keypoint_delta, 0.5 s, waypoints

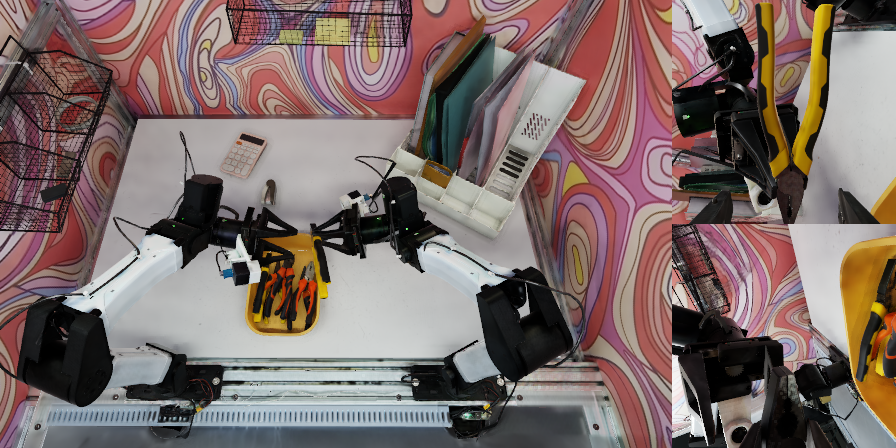R -36 744 369, -98 21 -2, 21 93 -31, 25. L -96 718 339, 98 19 -11, -22 91 -35, 59. Camera 933, 0 88 47, 100 0 0

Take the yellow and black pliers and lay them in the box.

R500500501505522495494476511 L554513500496509497502500495
